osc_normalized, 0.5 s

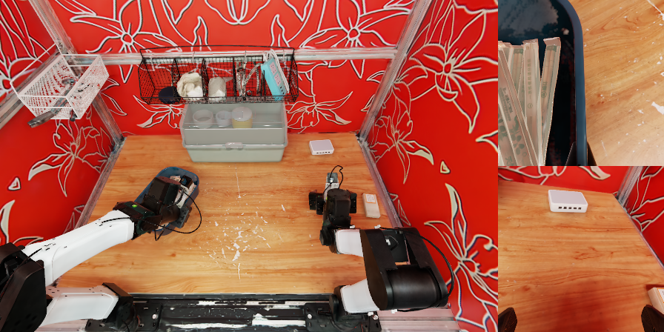R 364 -337 86, 88 -25 -41, -17 -96 22, 97. L 300 174 92, 58 -13 -81, -42 -89 -15, 4. Camera -119 -67 805, 65 2 -76, 1 -100 -2

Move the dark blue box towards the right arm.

[0.000, 0.000, 0.000, 0.000, 0.000, 0.000, -0.99, -0.018, -0.753, -0.027, 0.013, 0.001, 0.244, 1.00]
